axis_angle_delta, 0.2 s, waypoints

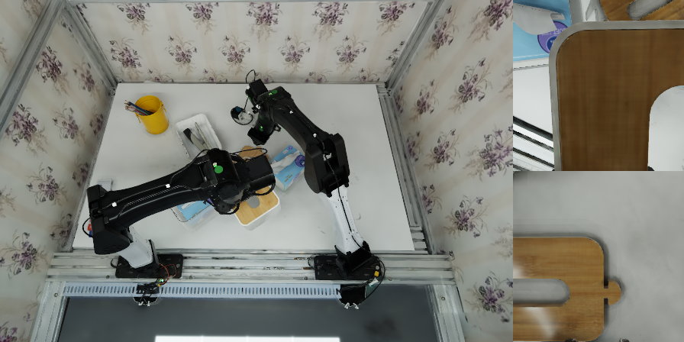R 418 -29 87, 10 19 -98, 87 -50 -1, 23. L 149 36 217, 27 1 -96, 53 -83 14, 44. Camera -160 -32 965, 46 1 -89, 1 -100 -1

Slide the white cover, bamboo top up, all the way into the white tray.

right position: 0.0 0.0 0.0; gripper: 2.4
left position: 4.9 4.1 2.7; rotation: -0.52 -0.78 -0.35 6.9; gripper: 0.0
